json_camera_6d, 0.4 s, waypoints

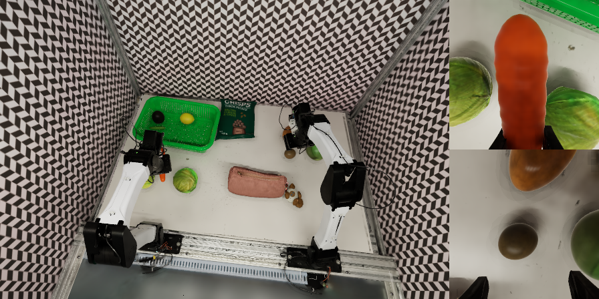R 309 -17 1029, 7 31 95, 98 -18 -1, 66. L -249 70 928, -4 17 98, 98 -17 7, 26. Camera 978, 2 -51 -86
{"right": {"position": [0.309, -0.017, 1.029], "rotation": [-0.171, -0.933, 0.316, 0.983, -0.184, -0.011], "gripper": 0.066}, "left": {"position": [-0.249, 0.070, 0.928], "rotation": [-0.183, -0.970, 0.160, 0.982, -0.173, 0.071], "gripper": 0.026}}

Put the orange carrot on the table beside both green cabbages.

{"right": {"position": [0.309, -0.017, 1.029], "rotation": [-0.171, -0.933, 0.316, 0.983, -0.184, -0.011], "gripper": 0.068}, "left": {"position": [-0.261, 0.148, 0.946], "rotation": [0.018, -0.985, 0.174, 0.999, 0.009, -0.049], "gripper": 0.000}}
